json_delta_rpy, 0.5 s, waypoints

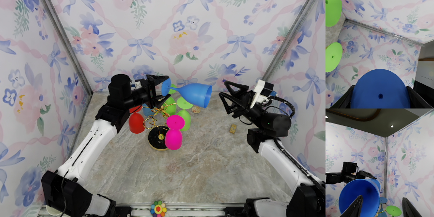R 319 -149 469, 41 79 46, 89 -46 -1, 60. L 374 56 427, 51 -86 -7, 28 9 96, 74. Camera -110 62 902, 62 1 -78, 1 -100 -1

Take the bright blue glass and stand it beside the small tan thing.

{"right": {"position": {"x": 1.1, "y": 0.4, "z": 0.1}, "rotation": {"roll": 0.4, "pitch": 0.6, "yaw": 0.1}}, "left": {"position": {"x": 6.0, "y": 0.1, "z": 9.1}, "rotation": {"roll": -1.3, "pitch": -1.6, "yaw": 2.2}, "grip": 0.69}}
